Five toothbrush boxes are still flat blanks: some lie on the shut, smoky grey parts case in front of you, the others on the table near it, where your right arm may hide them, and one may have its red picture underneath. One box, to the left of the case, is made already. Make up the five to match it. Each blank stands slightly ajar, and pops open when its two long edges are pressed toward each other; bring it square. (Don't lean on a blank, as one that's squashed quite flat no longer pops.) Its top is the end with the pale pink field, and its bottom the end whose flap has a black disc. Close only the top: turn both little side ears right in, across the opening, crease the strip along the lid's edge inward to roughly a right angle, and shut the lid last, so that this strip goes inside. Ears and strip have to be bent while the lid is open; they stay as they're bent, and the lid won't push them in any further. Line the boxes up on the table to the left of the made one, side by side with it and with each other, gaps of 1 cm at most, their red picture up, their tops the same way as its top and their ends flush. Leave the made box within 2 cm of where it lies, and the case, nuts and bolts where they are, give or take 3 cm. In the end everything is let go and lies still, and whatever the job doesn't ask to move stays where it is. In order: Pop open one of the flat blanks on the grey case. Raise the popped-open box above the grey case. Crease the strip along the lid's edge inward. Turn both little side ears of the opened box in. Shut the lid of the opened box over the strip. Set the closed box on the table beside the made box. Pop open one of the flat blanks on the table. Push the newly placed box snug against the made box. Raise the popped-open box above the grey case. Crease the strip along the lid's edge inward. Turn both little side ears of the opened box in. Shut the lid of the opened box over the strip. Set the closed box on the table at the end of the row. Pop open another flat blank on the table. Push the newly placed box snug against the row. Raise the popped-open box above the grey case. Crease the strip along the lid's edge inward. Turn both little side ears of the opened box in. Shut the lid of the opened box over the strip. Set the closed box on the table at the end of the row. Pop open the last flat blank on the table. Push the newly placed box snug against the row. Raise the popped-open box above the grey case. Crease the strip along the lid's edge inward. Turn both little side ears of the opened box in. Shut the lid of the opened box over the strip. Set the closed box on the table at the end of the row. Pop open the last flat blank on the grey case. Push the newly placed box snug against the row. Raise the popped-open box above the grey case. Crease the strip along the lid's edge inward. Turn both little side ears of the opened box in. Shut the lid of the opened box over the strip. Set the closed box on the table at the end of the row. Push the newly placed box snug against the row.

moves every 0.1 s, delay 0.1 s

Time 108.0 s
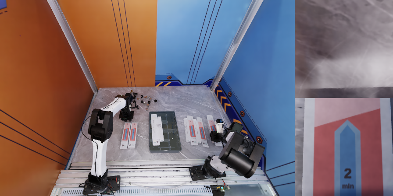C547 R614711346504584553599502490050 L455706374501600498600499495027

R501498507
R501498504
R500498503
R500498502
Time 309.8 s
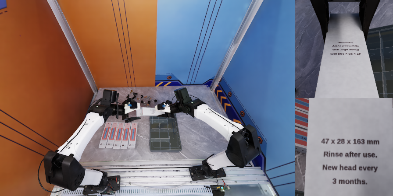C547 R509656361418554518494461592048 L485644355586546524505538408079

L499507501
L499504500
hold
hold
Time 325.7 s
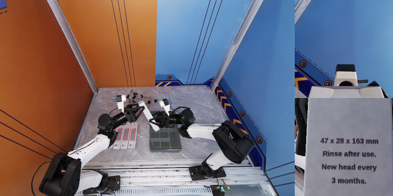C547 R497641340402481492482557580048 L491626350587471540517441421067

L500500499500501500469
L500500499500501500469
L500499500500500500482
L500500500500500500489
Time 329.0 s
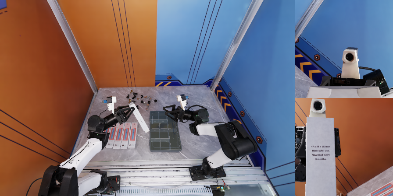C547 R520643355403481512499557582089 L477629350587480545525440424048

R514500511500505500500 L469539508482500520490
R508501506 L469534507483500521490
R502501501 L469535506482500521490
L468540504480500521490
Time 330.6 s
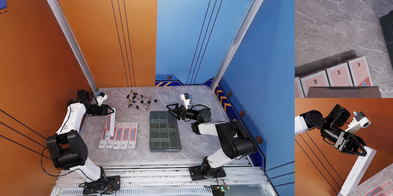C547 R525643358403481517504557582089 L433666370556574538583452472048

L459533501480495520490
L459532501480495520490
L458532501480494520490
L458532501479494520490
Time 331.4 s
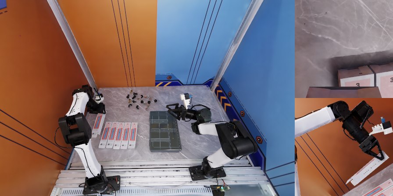C547 R525643358403481517504557582089 L409684380516598515598485489048

L478530494484495512490
L483526496487495509490
L489533495489496506490
L496532493492497503490
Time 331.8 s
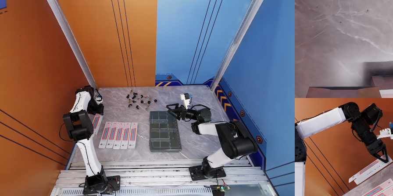C547 R525643358403481518504557582089 L402691381504600505600496493048

L499525494494497502490
L503529494494498500490
L504529494495498500490
L505529494495498499490
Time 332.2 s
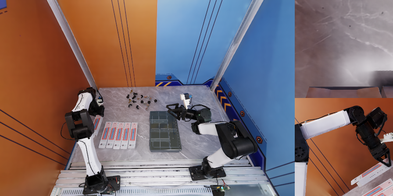C547 R525643358403481518504557582089 L401696382501600503600499494048

L505527494495498499490
L504523494496498499490
L505521493496498499490
L505520491495498499490
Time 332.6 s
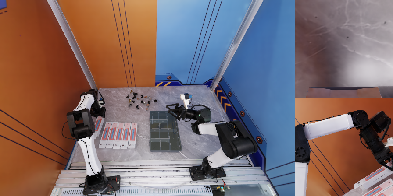C547 R525643358403481518504557582089 L402701382501600503600499494048

L505517492495497499490
L505517491495497498490
L506519490495498498490
L506518489494498498490
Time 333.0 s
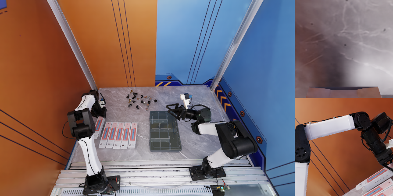C547 R525643358403481518504557582089 L402703383500600504600500494048

L505516489494498498490
L505513489495498498490
L504512489495498498490
L504511489495498498490
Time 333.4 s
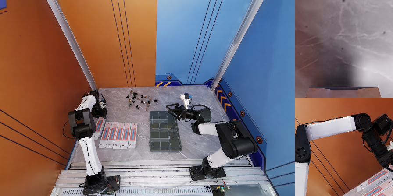C547 R525643358403481518504557582089 L403705383501600503600500494048

L504510489495498498490
L503509490495498498490
L503507492496499499490
L502504495
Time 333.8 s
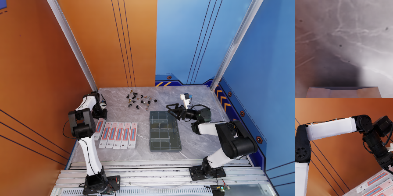C547 R525643358403481518504557582089 L403707382501600501600499495048

L501502497
hold
hold
hold
hold
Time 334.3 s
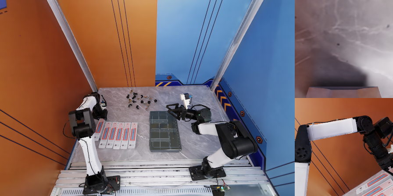C547 R525643358403481518504557582089 L404707381501600500600499496048

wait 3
L501500502
L503500503
L504500504
L505499506
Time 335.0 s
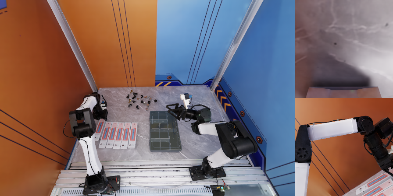C547 R525643358403481518504557582089 L404708380502600498600498496048

L502497506
L500497505
L500497505
L500497505
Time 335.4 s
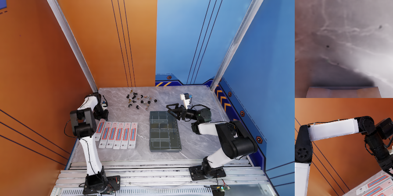C547 R525643358403481518504557582089 L405709381501600498600499495048

L500497505
L500497505
L500497505
L499497504
L499498503
L499499501
hold
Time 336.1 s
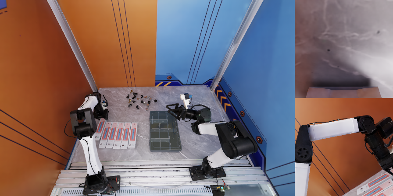C547 R525643358403481518504557582089 L405708382501600499600499496048

hold
L500501501500499500519
L500502501500499500519
L500502508500500500515
L501501516
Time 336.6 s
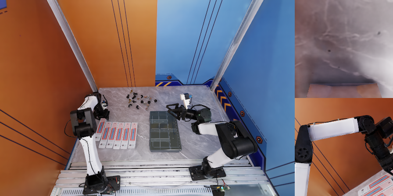C547 R525643358403481518504557582089 L405708382501600499600499496065

L501501514
L503501511
L504500506
L503500508
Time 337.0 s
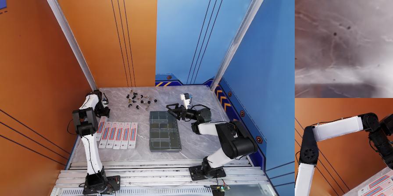C547 R525643358403481518504557582089 L405708388500600501600500496065

L503501503
L503501501
L503501500497500499500
L502501504
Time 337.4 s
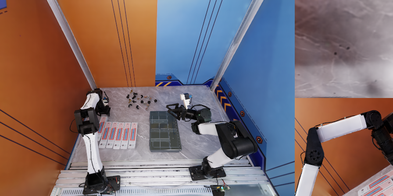C547 R525643358403481518504557582089 L405708391500600501600500496065

L503501504
L503501504
L504502501
L503502498
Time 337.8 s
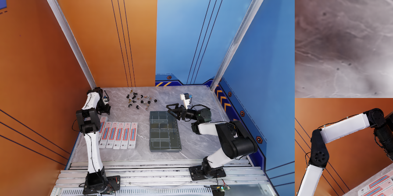C547 R525643358403481518504557582089 L405708394500600501600500496065

L503502495
L503502495
L502501496
L502502497
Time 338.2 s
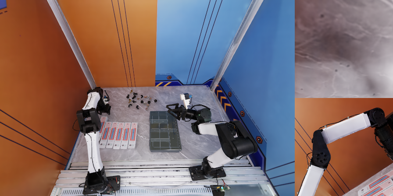C547 R525643358403481518504557582089 L405708394500600500600500496066

L502501497
L502501498
L501501499
hold
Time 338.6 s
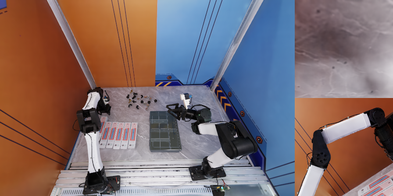C547 R525643358403481518504557582089 L406708394501600499600499496066

hold
hold
hold
hold
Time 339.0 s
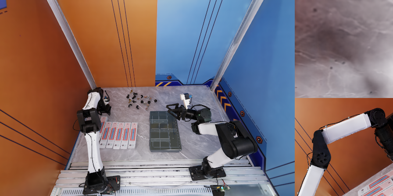C547 R525643358403481518504557582089 L406708393501600499600499496066

hold
L498500501501500500461
L497500501501500500461
L497500500501500500477
L498500501
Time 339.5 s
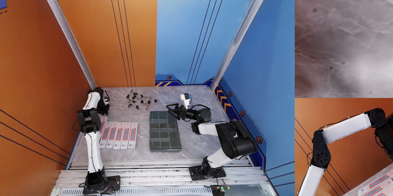C547 R525643358403481518504557582089 L406708393501600499600499496028

L499499495
L499499489
L499497482
L498486482504502501500
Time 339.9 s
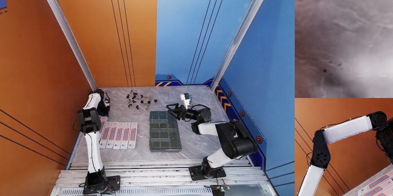C547 R525643358403481518504557582089 L406711391502600496600498496027

L500500500500500500500
L500500500
L498503512
L499506499
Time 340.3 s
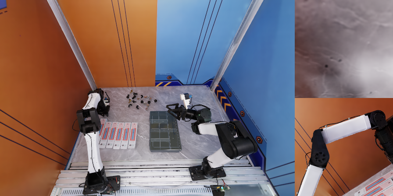C547 R525643358403481518504557582089 L406710392501600497600498495027

L500502495
L500501496
L499501497
L500501497
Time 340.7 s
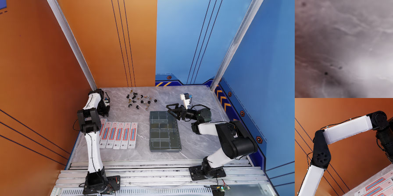C547 R525643358403481518504557582089 L406711392502600496600498495027

L500501497
L500501498
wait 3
L501494498502501500500
L502488498504502501500
L501484496504502501500
L500480499504501501500
L498481501505501501500
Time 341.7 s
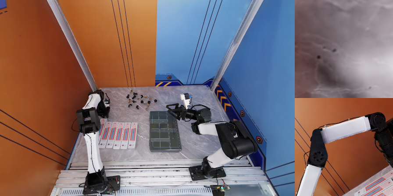C547 R525643358403481518504557582089 L407711389502600494600498495027

L498481500506501501500
L498482497506501501500
L498482497507502501500
L496482498507501501500
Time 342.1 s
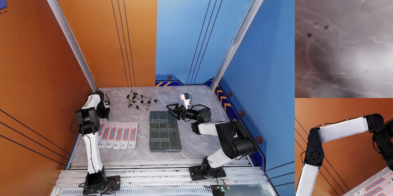C547 R525643358403481518504557582089 L407711385502600493600497495027

L496484496507501501500
L494485496506501501500
L494486495506501501500
L493486499505501501500
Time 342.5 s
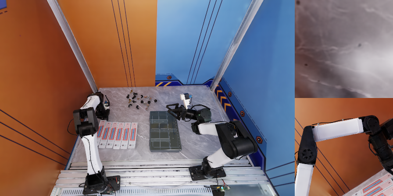C547 R525643358403481518504557582089 L408710382502600495600497494027

L493487499505500502500
L493488498505500502500
L493487496505500502500
L493488494504500501500
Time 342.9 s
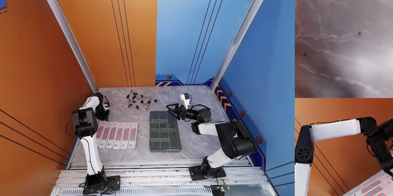C547 R525643358403481518504557582089 L408710380502600496600497494027

L492488494503500501500
L492489497503500501500
L493489499503500502500
L493490500503501502500
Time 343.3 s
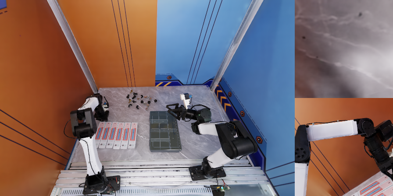C547 R525643358403481518504557582089 L408710378503600497600497495027

L493490500503501502500
L494489500
L494489500
L494490500
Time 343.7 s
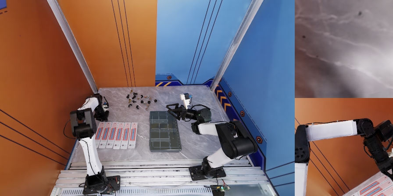C547 R525643358403481518504557582089 L408709378503600498600497494027

L495491502
L497493502
L499495503
L500498502
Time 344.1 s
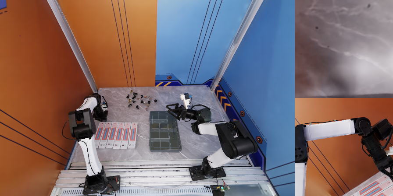C547 R525643358403481518504557582089 L406707378502600499600498494027

L500499502
L501499502
L501499502
L501499502
L501500502
L501499502
L501499502
L500499502
hold
hold
L500499502
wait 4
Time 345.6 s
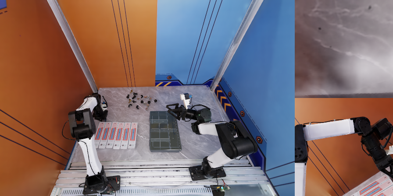C547 R525643358403481518504557582089 L406707378502600500600498494027

hold
hold
L501496505500500500511
L501491510500500500511
L501476509499500500507
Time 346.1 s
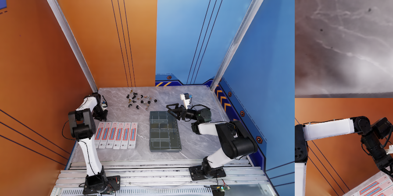C547 R525643358403481518504557582089 L406705380501600501600499494034

L501469503497499499500
L503468490500499498500
L504470481504499497500
L504473475511500496500
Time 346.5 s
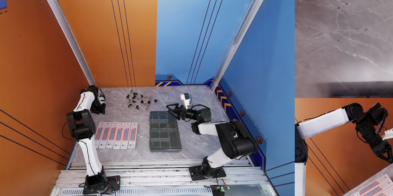C547 R525643358403481518504557582089 L405692384500600508600501494037

L504468481519500497500
L500468489525500497500
L497471497528500497500
L497474500529501497500
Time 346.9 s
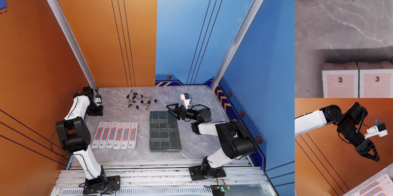C547 R525643358403481518504557582089 L406681374502597523600500495037

L498475501530502497500
L499472502530502498500
L499469503531503498500
L499471505529503498500
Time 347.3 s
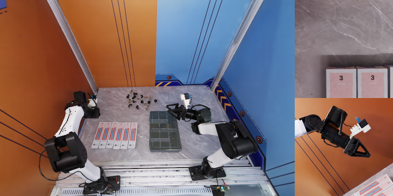C547 R525643358403481518504557582089 L406672370503588548600499496037

L499474505527503498500
L500484509519503499500
L500492510512503499500
L500498511507502499500
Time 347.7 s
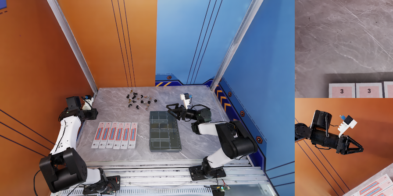C547 R525643358403481518504557582089 L406664369504575566600499495037

L499503508504502499500
L499505506503501499500
L499506505
L499506504
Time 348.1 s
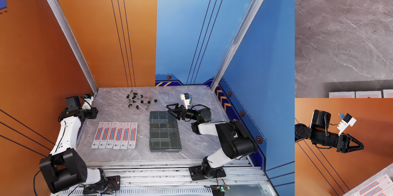C547 R525643358403481518504557582089 L406664370505572569600499494037

L499503503
L499502503
L500503501
L500504500
